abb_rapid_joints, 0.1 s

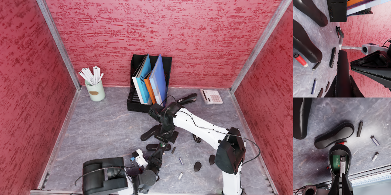R joints 46 115 103 -80 -8 74, 245 -19 135, -12 5 -99, -47 -88 1, 4. L joints -76 103 18 73 -48 -99, 205 1 110, 88 -46 -13, 12 -5 99, 20. Camera -111 81 910, 65 -1 -76, -1 -100 1
T_ROB_R: MoveAbsJ [46.2,115.0,103.4,-80.4,-7.7,73.9], vmax, fine, tool0;
T_ROB_R: g_MoveTo 3.7;
T_ROB_L: MoveAbsJ [-76.1,103.2,18.2,73.5,-47.6,-99.4], vmax, fine, tool0;
T_ROB_L: g_MoveTo 20.3;

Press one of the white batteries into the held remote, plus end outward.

T_ROB_R: MoveAbsJ [46.9,114.8,96.1,-74.3,-8.1,74.5], vmax, fine, tool0;
T_ROB_R: g_MoveTo 3.4;
T_ROB_L: MoveAbsJ [-76.1,97.5,18.7,67.0,-47.7,-99.5], vmax, fine, tool0;
T_ROB_L: g_MoveTo 0.0;
